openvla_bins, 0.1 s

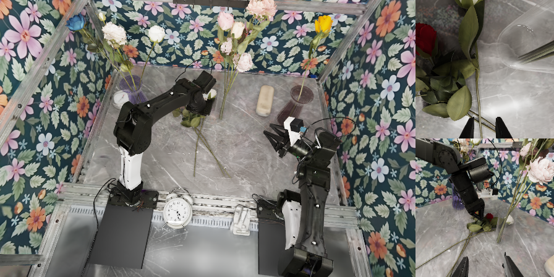R 219 -28 771, -73 -55 40, 68 -65 35, 34. L -20 -123 998, 17 18 97, 95 25 -21, 22. Camera 946, 1 -46 -89

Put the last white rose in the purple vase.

128 128 128 128 128 128 92 128 131 132 123 124 128 59
